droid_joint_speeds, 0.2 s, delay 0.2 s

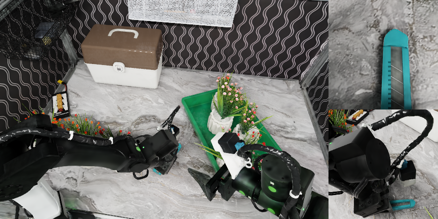R joints 54 33 35 -24 1 0, 160 -92 243, 56 74 -37, 80 -60 0, 100. L joints -55 97 46 -8 -13 -21, 254 21 27, 49 -27 -83, -49 -87 0, 53. Camera -75 -21 720, 61 9 -79, 14 -99 0

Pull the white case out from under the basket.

[0.00, 0.00, 0.00, 0.00, 0.00, 0.00, 0.00, 0.01, -0.20, 0.20, -0.43, 0.01, 0.01, 0.47]
